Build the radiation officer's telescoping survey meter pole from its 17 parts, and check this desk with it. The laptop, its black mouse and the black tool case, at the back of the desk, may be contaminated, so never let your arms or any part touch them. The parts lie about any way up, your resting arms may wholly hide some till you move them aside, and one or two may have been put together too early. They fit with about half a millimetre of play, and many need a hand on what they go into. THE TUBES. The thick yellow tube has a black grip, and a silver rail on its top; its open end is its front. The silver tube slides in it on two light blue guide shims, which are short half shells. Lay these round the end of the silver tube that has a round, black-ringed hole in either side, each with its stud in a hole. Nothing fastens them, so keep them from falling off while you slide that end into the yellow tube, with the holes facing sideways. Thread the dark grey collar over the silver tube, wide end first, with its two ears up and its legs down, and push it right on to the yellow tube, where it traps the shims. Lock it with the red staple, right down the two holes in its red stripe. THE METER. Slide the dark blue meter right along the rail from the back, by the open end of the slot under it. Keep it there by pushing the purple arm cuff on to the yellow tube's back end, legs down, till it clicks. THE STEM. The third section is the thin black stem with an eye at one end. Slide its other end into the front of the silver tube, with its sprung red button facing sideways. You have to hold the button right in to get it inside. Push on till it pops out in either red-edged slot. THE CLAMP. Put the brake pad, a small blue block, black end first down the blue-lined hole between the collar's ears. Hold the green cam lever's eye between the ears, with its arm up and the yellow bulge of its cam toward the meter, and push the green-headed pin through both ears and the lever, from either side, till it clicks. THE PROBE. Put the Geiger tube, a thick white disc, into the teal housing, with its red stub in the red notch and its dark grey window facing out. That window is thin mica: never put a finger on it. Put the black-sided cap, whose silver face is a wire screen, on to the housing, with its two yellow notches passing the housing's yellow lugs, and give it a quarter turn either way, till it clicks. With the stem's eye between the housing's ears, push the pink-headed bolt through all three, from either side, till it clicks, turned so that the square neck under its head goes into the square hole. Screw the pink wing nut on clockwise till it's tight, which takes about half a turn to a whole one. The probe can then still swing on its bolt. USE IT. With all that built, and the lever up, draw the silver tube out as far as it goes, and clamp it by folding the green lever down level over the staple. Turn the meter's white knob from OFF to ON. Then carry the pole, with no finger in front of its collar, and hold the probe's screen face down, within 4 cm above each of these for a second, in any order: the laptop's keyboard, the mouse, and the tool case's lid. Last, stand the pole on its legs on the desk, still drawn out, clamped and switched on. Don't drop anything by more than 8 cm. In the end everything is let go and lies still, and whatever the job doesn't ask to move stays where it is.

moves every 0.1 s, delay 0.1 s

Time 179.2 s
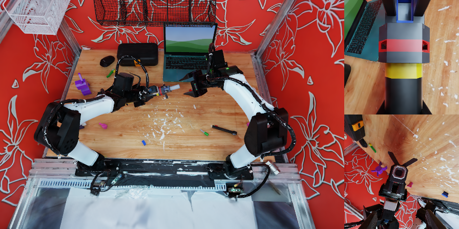C563 R512668368424561521531563429058 L479695378562564545520542412033

R501495497 L517523464468512508490
L516522463468512507490
L515521463469512506490
L511518466475510504490
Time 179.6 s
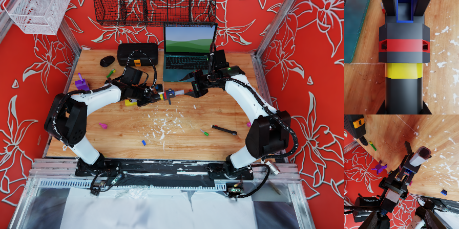C563 R512667366424561521532564430058 L483699374558578523511521403033

L507518469481508502490
L505517472486507501490
L506515477489506500490
L507515479490506499490
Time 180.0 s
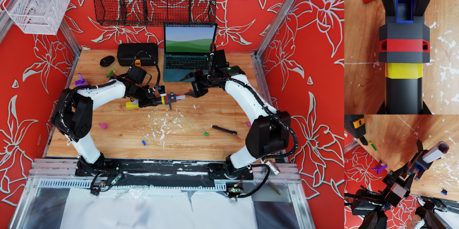C563 R512667367424561521532564430058 L484703370555582512507510401033

L507515480491505499490
L506515481491505498490
L506515481492505498490
L506514481492505498490
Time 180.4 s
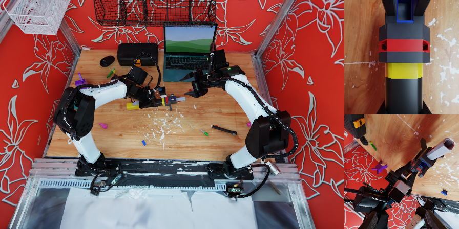C563 R512666367423561521532564430058 L484705370555583510506508401033

L506512481492505498490
L505511480492505498490
L505511480492505498490
L505510480492505498490
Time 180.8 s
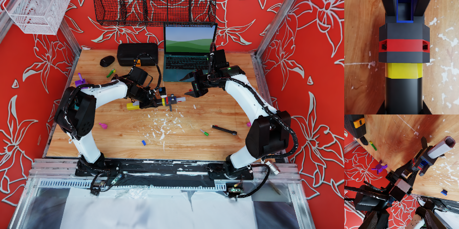C563 R512666367423561521532564430058 L484706370555583510506508401033

L505510480492505498490
L504509482492504499490
L503506485494503499490
L500503491496501500490
